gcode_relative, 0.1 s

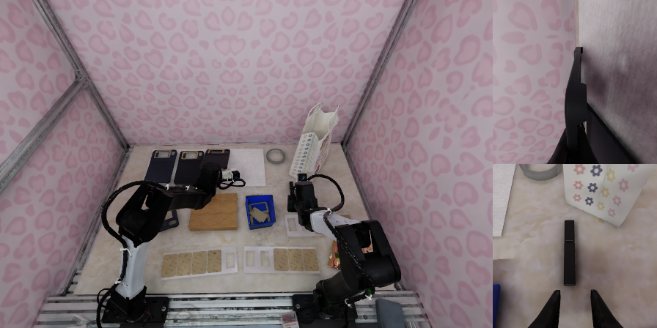R 380 -267 61, 71 -4 -70, -6 -100 0, 30. L 530 84 91, 93 0 -38, -38 1 -93, 8. Camera -118 -55 890, 64 0 -77, -1 -100 0

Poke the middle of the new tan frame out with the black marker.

T1 G91 G1 X0.3 Y0.4 Z0.3 A0.0 B0.0 C0.0 S29.8
T2 G91 G1 X0.0 Y0.0 Z0.0 A0.0 B0.0 C0.0 S3.6
